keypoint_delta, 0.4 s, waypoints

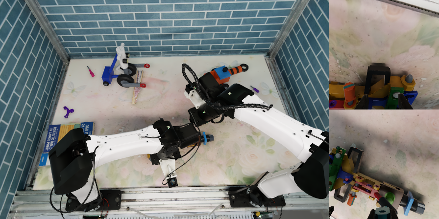R 101 675 360, -32 92 22, 85 18 49, 16. L -14 755 239, -7 99 11, -96 -4 -26, 36. Camera 833, -1 86 51, 100 1 0

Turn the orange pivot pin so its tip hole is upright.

R500500500514504507486498492 L579507469448449599447475581
